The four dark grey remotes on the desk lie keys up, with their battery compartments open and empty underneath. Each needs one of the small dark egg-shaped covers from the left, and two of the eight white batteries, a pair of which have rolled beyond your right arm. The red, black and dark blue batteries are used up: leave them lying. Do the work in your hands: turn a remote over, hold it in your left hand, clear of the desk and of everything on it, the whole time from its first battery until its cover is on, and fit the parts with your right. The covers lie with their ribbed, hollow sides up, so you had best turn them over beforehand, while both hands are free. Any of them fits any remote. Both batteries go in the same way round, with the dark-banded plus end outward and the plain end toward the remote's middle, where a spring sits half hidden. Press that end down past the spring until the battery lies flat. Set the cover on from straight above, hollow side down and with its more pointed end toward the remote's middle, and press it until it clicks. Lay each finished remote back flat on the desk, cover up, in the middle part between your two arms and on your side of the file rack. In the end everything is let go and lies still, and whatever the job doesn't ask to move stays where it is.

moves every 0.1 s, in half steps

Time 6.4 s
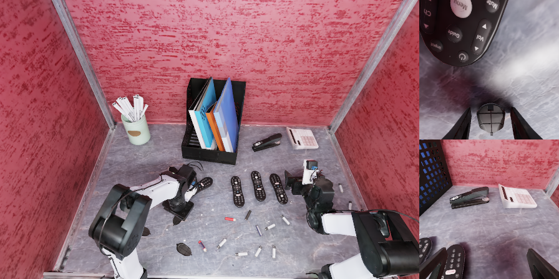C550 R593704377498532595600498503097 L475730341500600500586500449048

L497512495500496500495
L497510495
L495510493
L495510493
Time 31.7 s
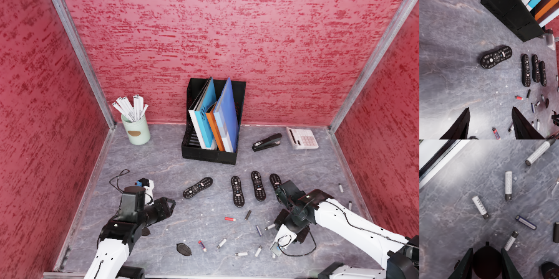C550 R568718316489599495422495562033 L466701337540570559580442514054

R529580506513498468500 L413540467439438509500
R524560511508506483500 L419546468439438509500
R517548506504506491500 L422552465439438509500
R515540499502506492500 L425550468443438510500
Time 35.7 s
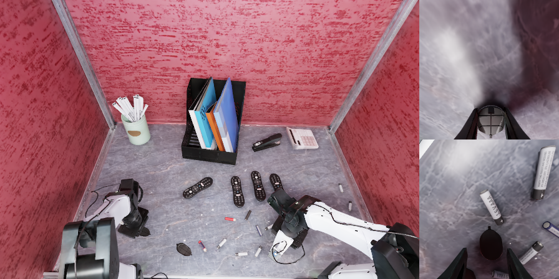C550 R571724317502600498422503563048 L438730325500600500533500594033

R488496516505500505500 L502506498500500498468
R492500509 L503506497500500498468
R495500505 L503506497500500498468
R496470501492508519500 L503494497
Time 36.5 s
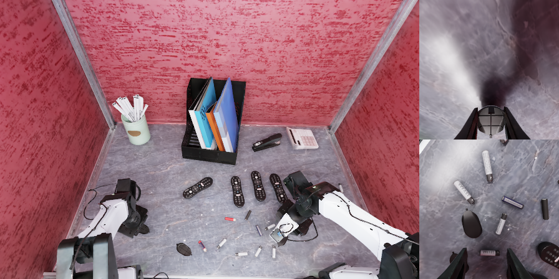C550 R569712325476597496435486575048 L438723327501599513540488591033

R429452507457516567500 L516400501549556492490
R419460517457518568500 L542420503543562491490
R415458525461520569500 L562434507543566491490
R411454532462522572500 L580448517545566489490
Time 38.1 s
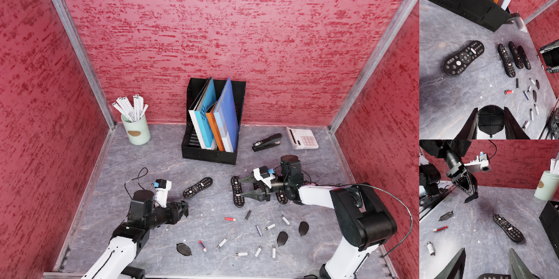C550 R531696354401516498497497600052 L483704340567549555572438468033

R464448505489504541500 L602400548590564482490
R475452495493502533500 L603396544592564481490
R484458490499500524500 L601392542594564481490
R492466490503500515500 L602386540596564480490
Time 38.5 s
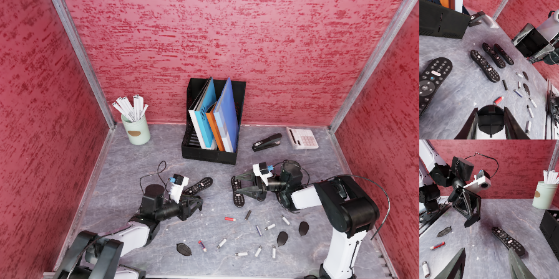C550 R528692355400503498498501600052 L497703345584532544554446436033

R496476491504500509500 L601376542599564476490
R496490491 L601382536597566476490
R496498491 L598392529595566477490
R496502491 L582406518584558481490
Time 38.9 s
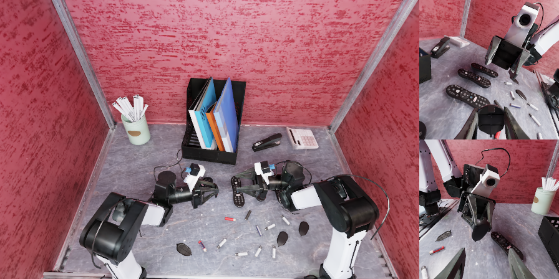C550 R528689355400500498498499600052 L512694353596512525527468409033

R498506491 L568418508575552483490
R499506496 L549434500560540486490
R500506500 L539448500550534488490
R500504502 L525460497539524492490
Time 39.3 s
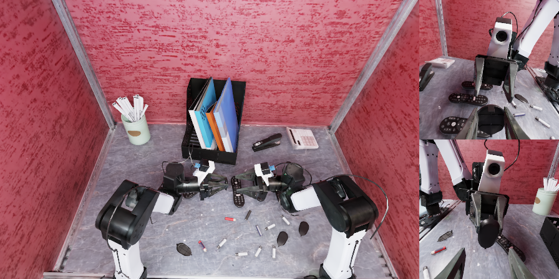C550 R528690354400500498498499600052 L520688354600504509509488401033

R500504502 L519466498532518493490
L511470498526512493490
L508472502522510494490
L505474503519508496490
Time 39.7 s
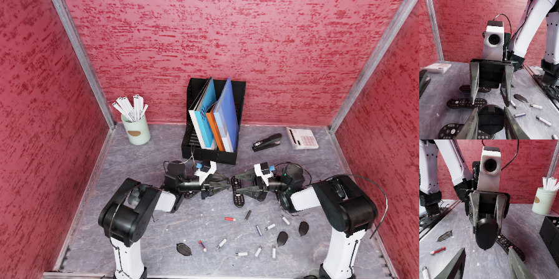C550 R528690354400500498498500600052 L521687354600502505505492400033

L505474503519506496490
L505476503517506496490
L505478503515506495490
L503480503513504497490
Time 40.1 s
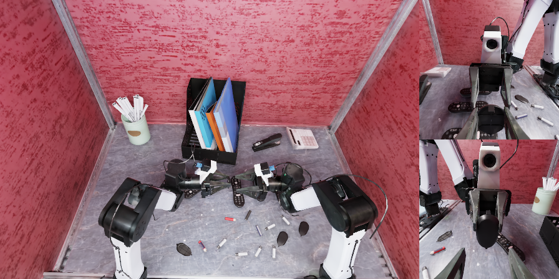C550 R528690354400500498498500600052 L522685354600501503503497400033

L502488502509502498490
L500494500
hold
hold
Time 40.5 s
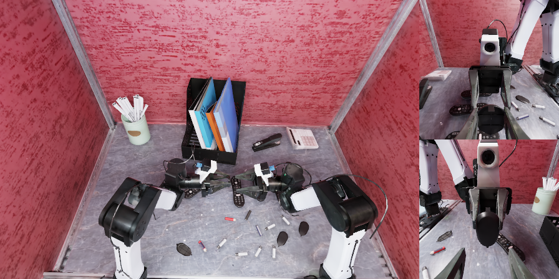C550 R528690354400500498498500600052 L522684354600500502502500400033

hold
R478502499 L500498502500500500506
R453504500
R451504502
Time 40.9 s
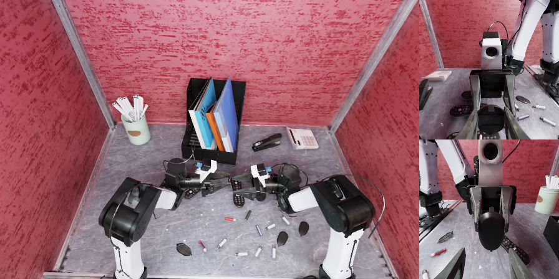C550 R524691352400500497497502600052 L522684354600500502502501400033

R461498508
R482490517504506501500
R490488518505506503500
R494488517505504503495
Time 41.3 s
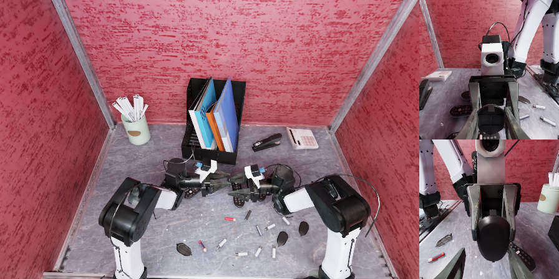C550 R520692352400501497497503600052 L522684354600500502502501400033

R495486513505502503495
R496484509507500504493
R496482507507500504493
R496482507507500504493
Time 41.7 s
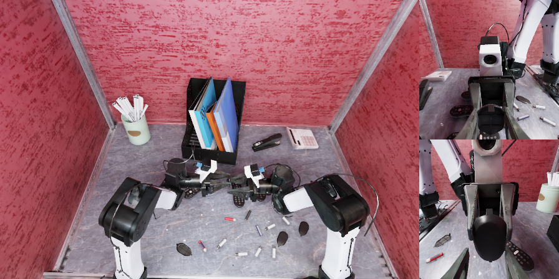C550 R520692353400501498498503600042 L522684354600500502502501400033

R497484505508500502493
R499488504506500501493
R500492502502500500493
R500494500502500500493
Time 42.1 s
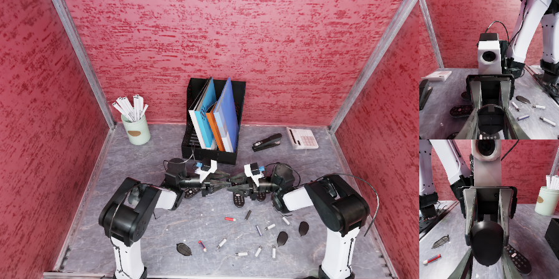C550 R520691354400500498498501600032 L522684354600500502502501400033

R500496500502500500493
R500496500502500500493
R500496500502500500495
R500496500502500500495
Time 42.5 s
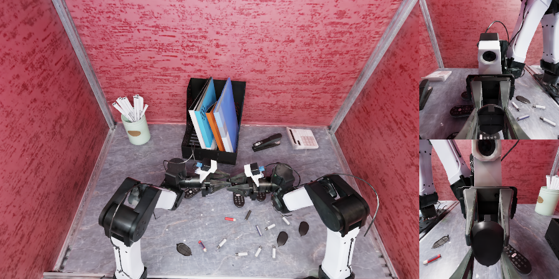C550 R519691354400500498498501600031 L522684354600500502502501400033

R500496500502500500506 L500500500500500500521
L500500500500500500521
L500500500500500500513
hold
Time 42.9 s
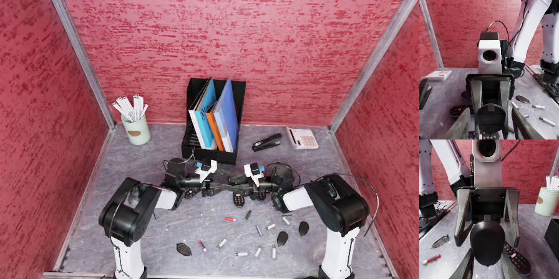C550 R519691354400500498498500600031 L522684354600500502502500400053

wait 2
R512498501 L484500499
R525498499 L467500499
R538508496484516490500 L451516473506506522500
R549518490469530483500 L438532448511512543500
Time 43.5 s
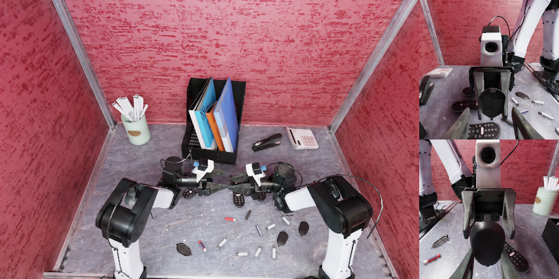C550 R521690354400500500500500600031 L519685355600502502502501400053

R554530485454542476500 L432542418518518561500
R553542493447548470500 L431562401515524573500
R555560500440554467500 L419588391512526586500
R558572498434556465500 L404600375512526599500
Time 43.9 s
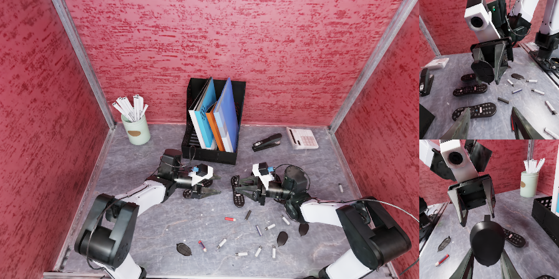C550 R529688351403514522524518595031 L513687349597525499496511401053

R560580494432556465500 L391594358516530606500
R559582490428556464500 L382588346519534610500
R560584486427556466500 L378586343519538612500
R559584480426556466500 L382586354514536607500
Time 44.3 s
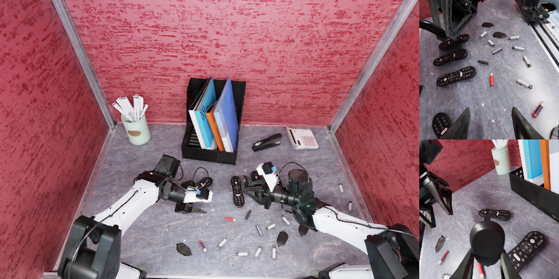C550 R537693351416535540552535578031 L500696333575565496479518404053

R562582478427558466500 L399590378510532598500
R564576479427558466500 L403598398509524592500
R563562483433558467500 L408604413509520590500
R563554483435558468500 L412602426512516586500
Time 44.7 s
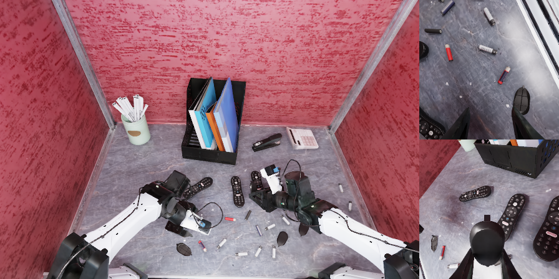C550 R544700348435561546575544550031 L490709318541591493457513411053

R564554479435560468500 L424588445514512577500
R565554473435560468500 L431576459514508566500
R565556471437560468500 L444554476514502550500
R566564469436560466500 L454542486512498539500
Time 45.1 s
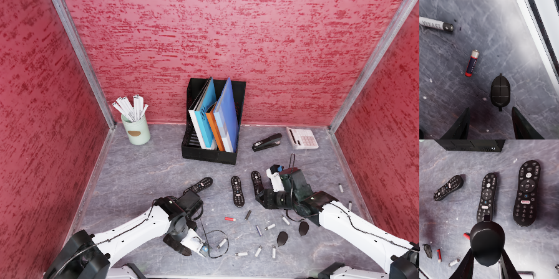C550 R550703347453577543588542521031 L484718311513599497446505416053

R564570469434560465500 L463532490506496528500
R560570468436560466500 L470526489504496521500
R549570470438560466500 L475520491501496515500
R539570470440558467500 L480516490499496512500
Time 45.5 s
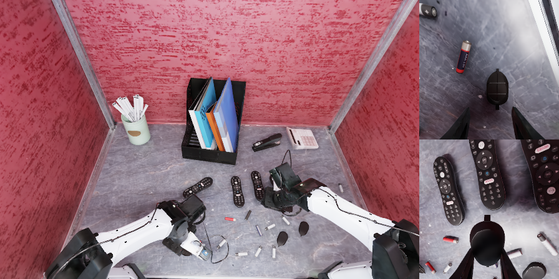C550 R558711344479595525595526482031 L481721311504600502446504416053

R531572472440558467500 L482512488498496510500
R526570473440560465500 L484512486496496509500
R524568474455546472500 L484512486494496507500
R520568474471530482500 L484512486494496507500
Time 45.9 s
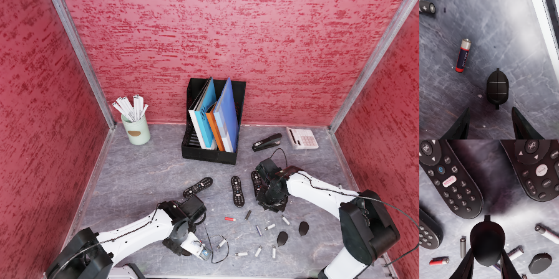C550 R558720345495600506590507457031 L480722311503600502447503415053

R520558472482518488500 L486510487494498507500
R518554475488510491500 L490506492497498505500
R517554479490508492500 L493502494
R514550481490506492500 L493502494
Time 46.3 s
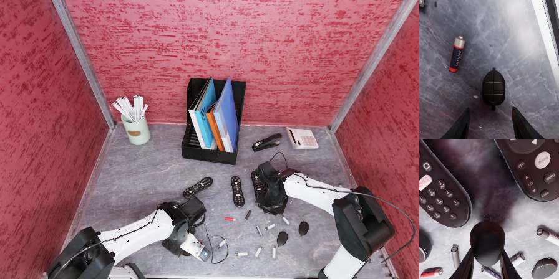C550 R559725344496600504588505453031 L479723310501600501448502415053

R514544483490504492500 L495500495
R514540483490504492500 L497500495
R515536479490504492500
R515532477490504492500
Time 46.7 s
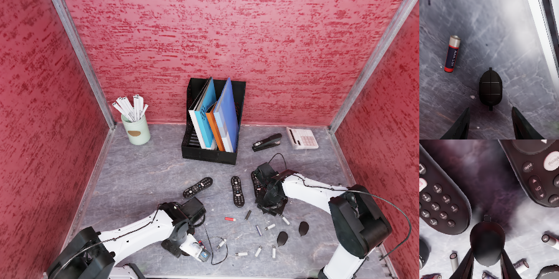C550 R559727344496600504588505453031 L479723310500600500448500415053

R515530477490504492500
R517528477490504492500
R517528477490504492500
R515524479490504492500
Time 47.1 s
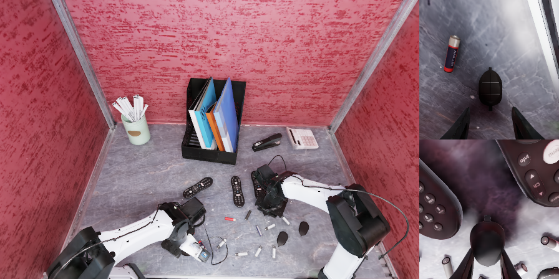C550 R560729342498600502588503452031 L479723310500600500448500415053

R509514486493502494500
R506504493
R503502495
R503502495
R504502493
R504502493
R503502495
R503502495
R503502495
R503502495
R503502495
R503502495
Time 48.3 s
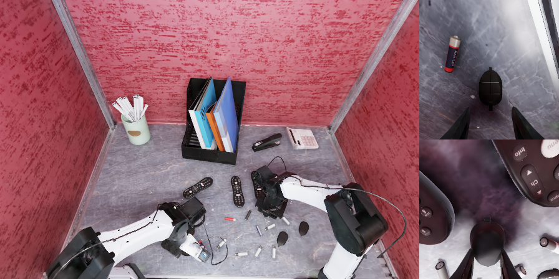C550 R560730342499600501587501452031 L479723310500600501448501415053

R503500495498500500517 L497524503
R503496495498500500517 L495548505
R503490495498500500511 L497552505
R502482498 L504544511
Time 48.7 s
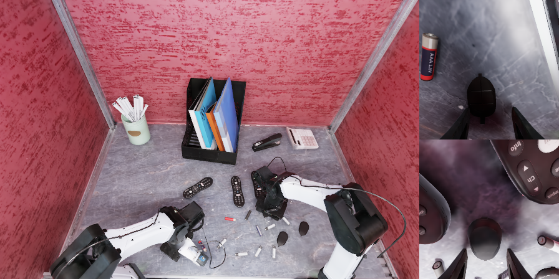C550 R561730341500600499587500452047 L477728308498600499448498415053

R502466500 L512524519505502495500
R500450502 L511516517505502495500
R496452509505500503500 L508510512503500497492
R489456522511500506500 L504508509500500498492
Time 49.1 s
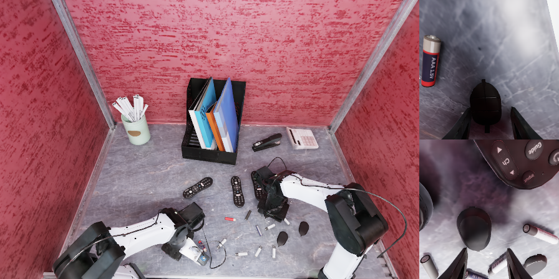C550 R563728338504600493587494452047 L478730309500600501447500415048

R486464526514500509500 L502506509500500498495
R486468528514500509500 L503506507
R483468531516500510500 L503506507
R483468531516500510500 L503506507
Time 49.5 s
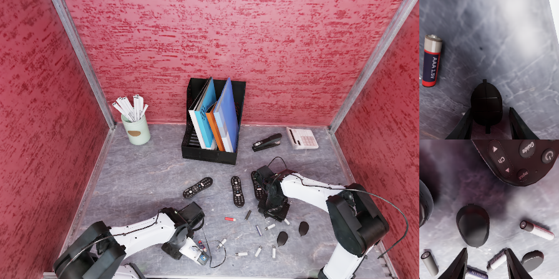C550 R563727338503600494587494452047 L478730309500600500447500415046

R484472529516500510500 L501504504500500500460
R489484522511500506500 L501504504500500500460
R493496513505500503500 L501504504500500500468
R496502509 L500504502500500502468
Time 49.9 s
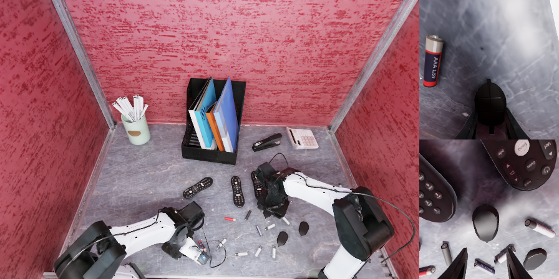C550 R561724341500600499587499451047 L478730309500600500447500415033

R497502505 L500504502500500502468
R497484503516486510500 L500494502
R497464503531470519500 L500482502
R498448502542456525500 L502442502496494479490
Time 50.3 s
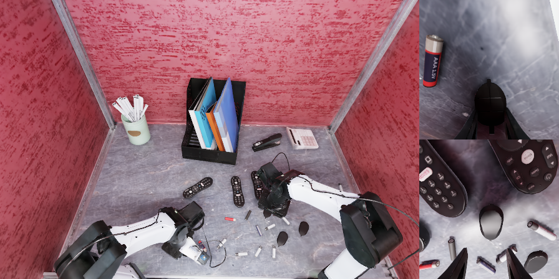C550 R561720341495600508590508458047 L478730309501600499448500415033

R493440505547450528500 L503402503489488457490
R481448512547446528500 L521372515485484437490
R473454513547444528500 L542368515481488428490
R462456516549442529500 L567394522473494427490
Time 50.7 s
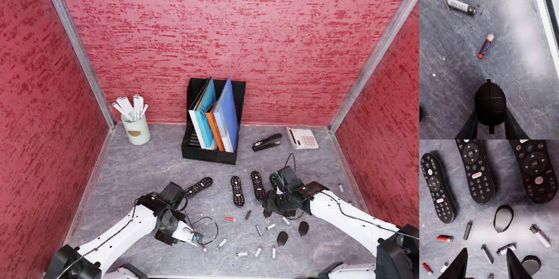C550 R560711342477593529595528484047 L479714317528596500461511409033

R455454519551440529500 L584414530472494422490
R448454524553440530500 L599424546472494420490
R444452525555440532500 L606424559477490415490
R440450524556440532505 L611416573482488412490
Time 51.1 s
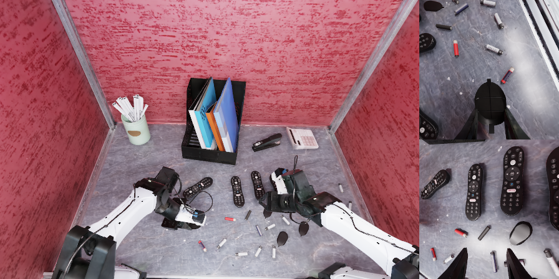C550 R555705344457580541590540516048 L490707324559580490471509405033

R438446524558438535505 L612410581484484411490
R436442523560438535500 L610404587484482411490
R436438521562436536500 L608400590484482411490
R437434519564436536500 L605396594485482409490
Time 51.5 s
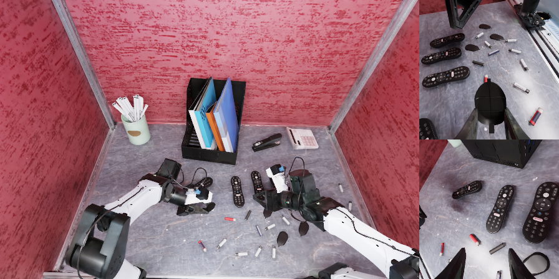C550 R548699348435561544575545548051 L505700337585552493486508401033

R435436515564436536500 L602394595485482409490
R438438511562436536500 L590404578485486417490
R440438506564436536500 L582404567489490426490
R442434504564436536500 L570406554493494435490
